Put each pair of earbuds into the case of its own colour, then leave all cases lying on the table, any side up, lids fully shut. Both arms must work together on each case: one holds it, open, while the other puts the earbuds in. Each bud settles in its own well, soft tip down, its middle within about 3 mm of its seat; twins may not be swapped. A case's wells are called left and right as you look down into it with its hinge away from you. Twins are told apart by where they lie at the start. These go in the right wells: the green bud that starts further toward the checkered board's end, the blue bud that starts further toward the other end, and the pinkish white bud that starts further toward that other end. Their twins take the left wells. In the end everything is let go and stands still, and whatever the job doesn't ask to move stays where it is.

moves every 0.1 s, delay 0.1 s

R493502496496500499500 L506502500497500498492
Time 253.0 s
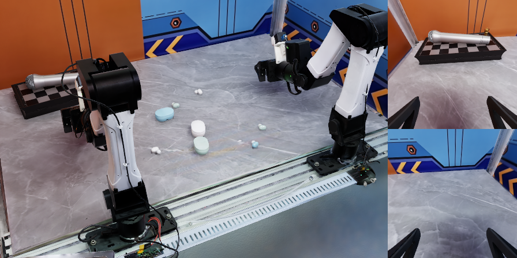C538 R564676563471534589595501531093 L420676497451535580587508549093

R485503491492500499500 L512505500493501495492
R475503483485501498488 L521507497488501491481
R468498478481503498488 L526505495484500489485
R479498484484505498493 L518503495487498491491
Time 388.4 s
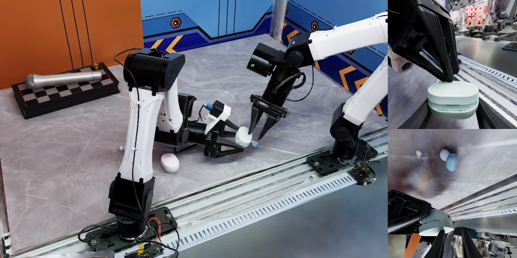C538 R540676469459582461584517448023 L534682471598509483482509402058

R492497504501500504500 L501497500
R492497504501500504500 L501497500
R492497504501500504500 L501497500
R492497503502500503500 L501497500
R492497503502500503500 L501497500
R492497504502500503500 L501497500
R492497504502500504500 L501497500
R492497504501500503500 L501497500
R492497503501500503500 L501497500
R492497503501500503500 L501497500
R493497504502500503500 L501497500
R493497504502501503500 L501497500
R493497504501501503500 L501498500
R492498504501500503500 L501498500
R492499504502500503500 L501498500
R492501505502501503500 L501498500
R491502506502501503500 L501498500
R491502506502501503500 L501498500
R491502506502501503500 L501498500
R491501506502501503500 L501498500
R491501506502501504500 L501498500
R491501506502501504500 L501498500
R492501506502501503500 L501498500
R492501505502501503500 L501498500
R492501505502501503500 L501498500
R492502505502501503500 L501498500
R492502506502501503500 L501498500
R492502506502501503500 L501498500
R492502506502501503500 L501498500
R492502505502501503500 L501498500
R495494503502500503500 L501498500
R499486500502500503500 L501498500
R495485502502500503500 L501498500
R491486503502500503500
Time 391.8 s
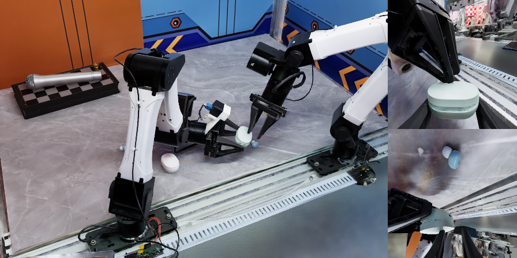C538 R540674469457581461583519448023 L535681471598508483482513403058

R493491502 L499502498497500501490
R497497502 L498505498495499502490
R501503502 L497506500495498502490
R503506502500502497500 L496506501495497502490
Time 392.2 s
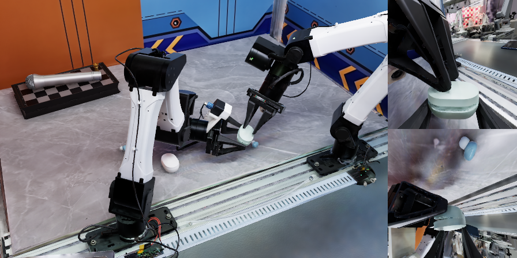C538 R536672470454580462583524449023 L535680471598507481480515403058

R504509503500502496500 L496506501495497502490
R504511503500502496500 L497506500496498502490
R506512502499501495500 L498505500497498502490
R508513501499501495500 L498504501
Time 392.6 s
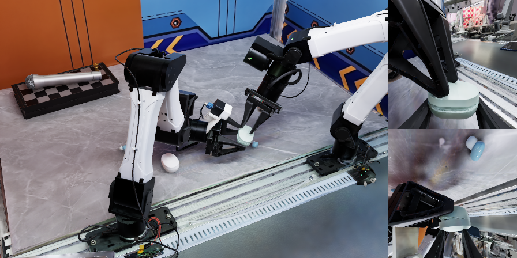C538 R535672471452580462582525449023 L535680470598507481480511403058

R509514500499501495500 L498503501
R510512500499501495500 L499501501
R511511500499501494500
R511510499499501494500
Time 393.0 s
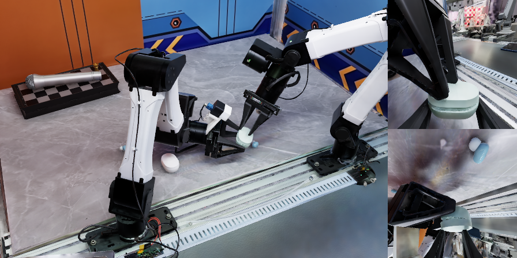C538 R534674471452579462582525449023 L535681470598508482481509402058

R511509499499501494500 L500498501
R511508499499501494500
R511508499498501495500
R511508499498501495500
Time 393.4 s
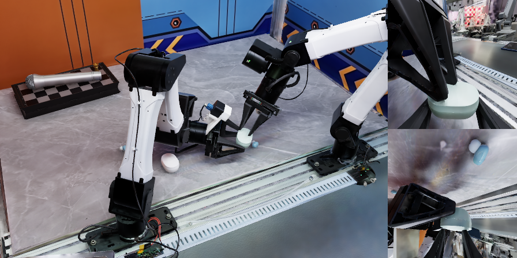C538 R534674471452580463582525449023 L535682470598508482481510402058

R511507498499501495500
R510506498499500495500 L500498500
R509505498500500495500 L500497500
R508505498500500496500 L500497500
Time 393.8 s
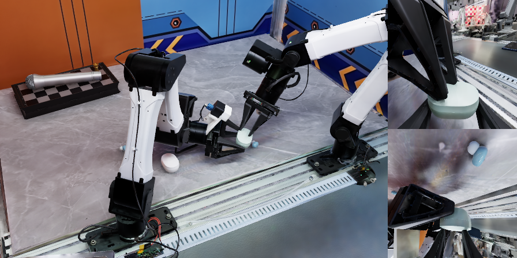C538 R535675471452579462582524448023 L535682470598509483482509402058

R507505499500500496500 L500497500
R505504500 L500497500
R504503500 L500497500
R503502500 L500497500
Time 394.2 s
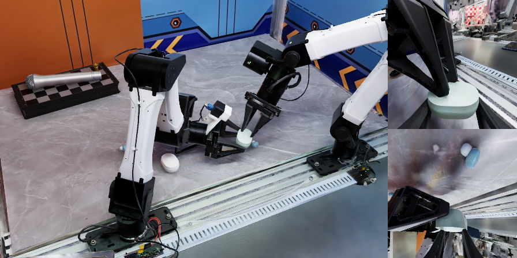C538 R536675471454580462582523448023 L535682470598509483482509402058

R503502500 L500497500
R503502500 L500497500
R503502500 L500497500
R503502500 L500498500
R503502500 L500498500
R503502501 L500498500
R503502501 L500498500
R503502501 L500498500
R505496500 L500498500
R508489499 L500498500
R510481501501499499500 L497499503500500500490
R509473502502497500500 L494501506499498501490
R497473507505490504511 L487506514497494502490
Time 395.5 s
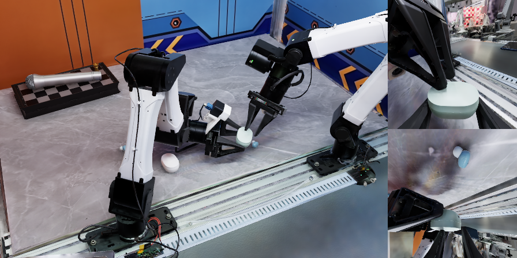C538 R540673471459583463584519449023 L534679471598507481480514403058

R483473511507484509511 L481513519494490504490
R470475515509479514515 L477521521490487506490
R462476517509476518509 L476527521487485508490
R459476517510474520514 L476528520485485509490
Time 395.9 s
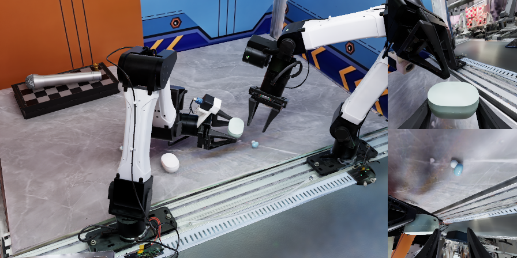C538 R540672475468587463591518464042 L527677477599505488487521403058

R458478518510473521509 L476529519484485509490
R457479518510472521514 L475528518484485509490
R456480519510472522509 L475529517483485509490
R456482520510472522505 L475529515483485509490
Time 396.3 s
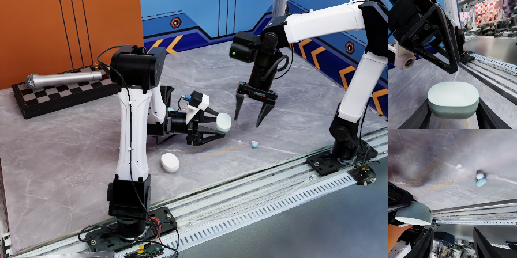C538 R534672480473589463596525489059 L519678484600506498497519402058

R456483520511472522500 L475528515483485509490
R457484520511472522500 L474528514483485509490
R456485520510472522500 L474528514483485509490
R456486520510473521500 L474528513483484509490
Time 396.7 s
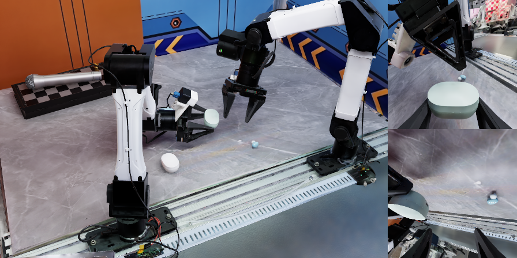C538 R528673485477590464594531517059 L511678489599508508506518402058

R456487520510473521500 L474528512482485509490
R456487520510473521500 L474528511482485508490
R456488520510473521500 L473527511482485508490
R456488521510473521500 L473528509482485508490
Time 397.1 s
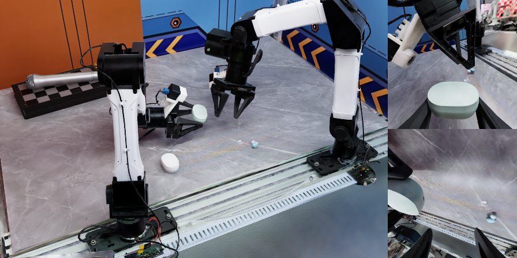C538 R522675490480592466584534543059 L503678494598510518516517403058

R456489521510473521500 L473528508482485508490
R456488521509473521500 L472528507481485508490
R456488521509473521500 L472528506481485508490
R456488522509473521500 L471529505481486508490
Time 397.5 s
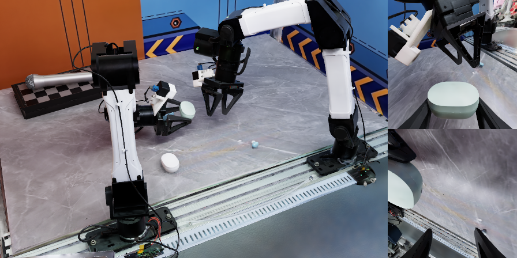C538 R515676496483593468567535566059 L494678498595513528526516405058

R456489522509473520500 L471529503481486508490
R456489522509473520500 L471530502480487508490
R456489521509473520500 L471531499479487507490
R457489521509473520500 L471531498479488507490
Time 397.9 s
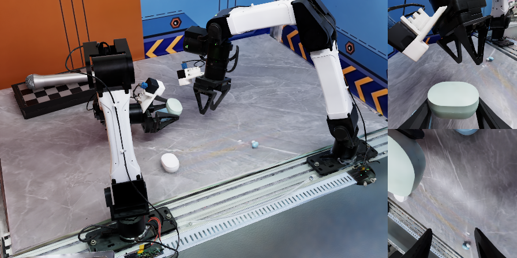C538 R509678502484595472546532583059 L484678502591517538536516408058

R458489521508473520500 L471532497479488506490
R457489522508473520500 L471533496479488506490
R458489522508474520500 L471534494478488505490
R458490521508474520500 L471536493478489505490
